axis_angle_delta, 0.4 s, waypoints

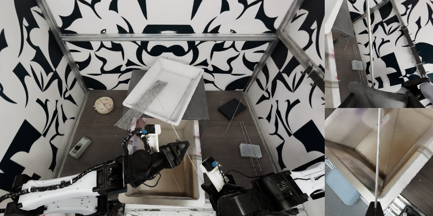R 34 -107 283, 39 49 -78, 62 -76 -17, 2. L 145 -23 364, 59 -79 -17, -29 -40 87, 61. Camera -106 48 903, 61 -1 -79, 0 -100 1

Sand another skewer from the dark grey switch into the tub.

right position: 0.0 -0.1 -0.1; rotation: -0.39 0.70 -0.59 0.4; gripper: 0.0
left position: -0.3 -0.6 -1.0; rotation: 0.51 0.35 -0.79 1.6; gripper: 5.7
